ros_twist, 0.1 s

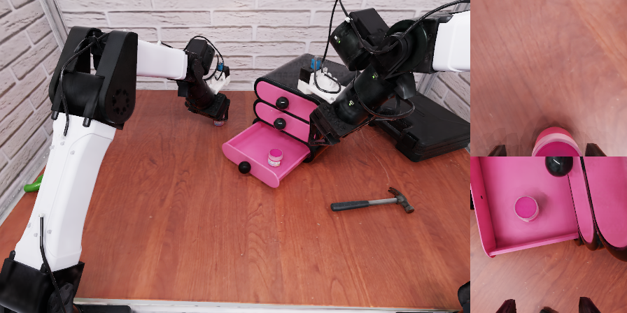R 314 -128 153, 36 25 -90, 60 -80 1, 44. L 560 110 31, 47 -26 -85, -50 -87 -1, 56. Camera -128 33 502, 73 2 -68, 2 -100 -1

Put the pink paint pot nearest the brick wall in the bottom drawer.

right_twist: {linear: {x: 0.000, y: 0.000, z: 0.000}, angular: {x: 0.00, y: 0.00, z: 0.00}}
right_gripper: {position: 0.044}
left_twist: {linear: {x: 0.000, y: 0.000, z: 0.000}, angular: {x: 0.00, y: 0.00, z: 0.00}}
left_gripper: {position: 0.056}
